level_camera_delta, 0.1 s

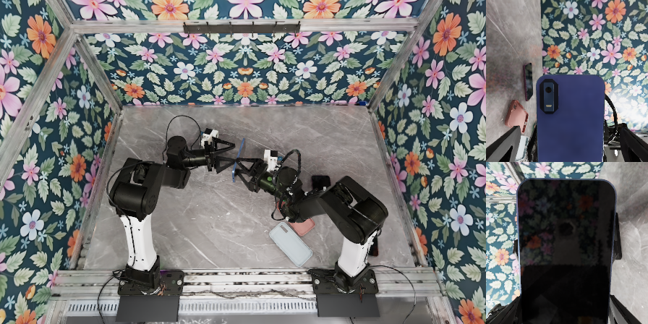R -15 803 457, -84 3 54, 1 100 -3, 72. L -44 805 510, 99 1 13, 1 -100 2, 94. Camera 970, -1 86 51, 100 1 0

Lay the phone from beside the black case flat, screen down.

R500501500500500500483 L521499496500499500501
